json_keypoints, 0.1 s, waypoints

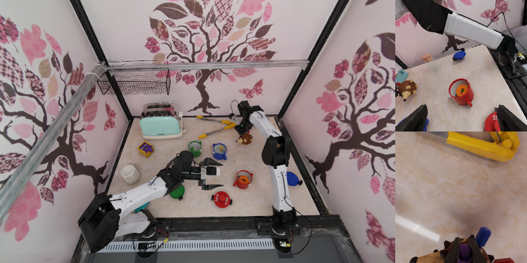R 514 -213 88, 23 0 -97, 58 -80 14, 13. L 167 -27 217, 3 -96 -27, -94 6 -33, 81. Camera -139 68 879, 65 0 -76, -2 -100 -1
{"right": {"points": [486.2, -212.9, 205.0, 504.5, -200.1, 85.9, 523.7, -226.6, 90.6]}, "left": {"points": [162.6, 88.3, 250.0, 118.9, -24.1, 200.8, 214.2, -30.2, 234.1]}}

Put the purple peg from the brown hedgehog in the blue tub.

{"right": {"points": [460.9, -212.7, 241.4, 474.7, -194.7, 123.1, 482.6, -213.1, 122.9]}, "left": {"points": [149.7, 76.7, 268.3, 123.6, -16.0, 178.8, 196.8, -44.9, 251.7]}}
